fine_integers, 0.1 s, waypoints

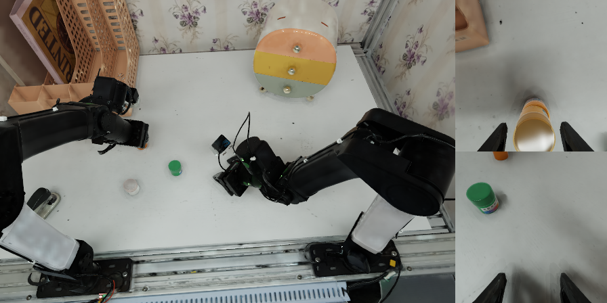R 248 -20 26, 50 58 -65, 75 -66 0, 54. L 354 218 55, 43 -9 -90, -22 -98 -1, 54. Camera -122 -8 718, 53 -3 -85, -7 -100 -1
24781,-1968,2626,-23415,-10617,-10869,5400,35429,21839,5474,29989,-3379,6942,5416

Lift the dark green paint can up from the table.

23616,-3267,6627,-24700,-11215,-9024,6028,35352,21820,10908,29808,-3552,7234,5528
